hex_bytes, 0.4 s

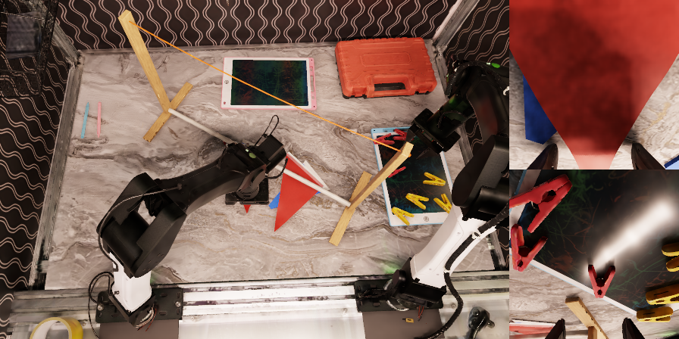R 396 777 362, -23 96 -15, 67 4 -74, 43. L -24 852 257, -1 100 2, 100 1 1, 58. Camera 866, -1 93 37, 100 1 0

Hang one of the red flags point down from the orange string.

82F7F387D8017DF8158BA80280080080080080061C
